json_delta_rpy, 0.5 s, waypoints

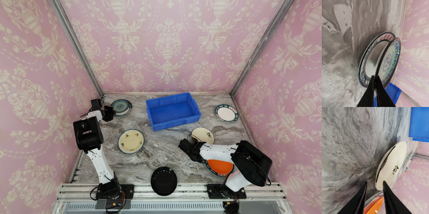R 245 -197 23, 56 -38 -74, 66 -34 67, 35. L 516 405 50, 65 -26 -71, 68 -23 70, 6. Camera -115 51 893, 63 0 -78, 0 -100 0

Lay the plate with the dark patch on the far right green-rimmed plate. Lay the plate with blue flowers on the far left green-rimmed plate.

{"right": {"position": {"x": 12.4, "y": 1.5, "z": -14.5}, "rotation": {"roll": 2.2, "pitch": -0.9, "yaw": 0.3}, "grip": 0.00}, "left": {"position": {"x": -2.7, "y": 2.0, "z": -22.9}, "rotation": {"roll": 0.7, "pitch": -0.3, "yaw": 0.1}, "grip": 0.20}}
